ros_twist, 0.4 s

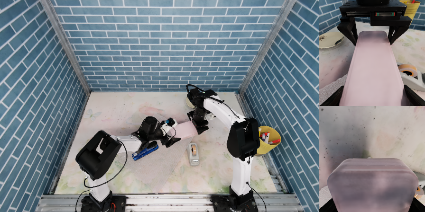R 365 -160 108, -1 0 -100, -94 -34 1, 85. L 322 -41 116, 31 -88 -36, -94 -34 2, 85. Camera -131 50 887, 64 0 -77, 0 -100 0

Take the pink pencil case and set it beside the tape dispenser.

right_twist: {linear: {x: 0.000, y: 0.000, z: -0.003}, angular: {x: 0.01, y: 0.01, z: 0.00}}
right_gripper: {position: 0.076}
left_twist: {linear: {x: 0.000, y: 0.000, z: 0.001}, angular: {x: 0.00, y: -0.01, z: 0.00}}
left_gripper: {position: 0.093}
